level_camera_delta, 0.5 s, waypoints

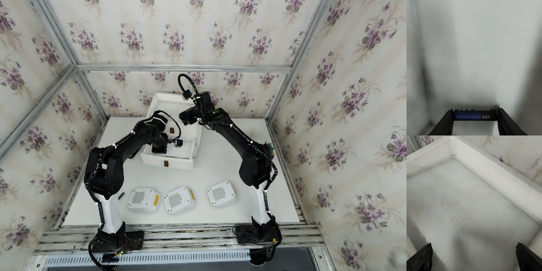R -55 611 660, -51 55 67, 77 -7 64, 89. L -185 776 555, 10 94 32, -2 32 -95, 44. Camera 882, 3 77 64, 100 -3 0

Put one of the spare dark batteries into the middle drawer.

R508527490496500498501 L500501500500500500512
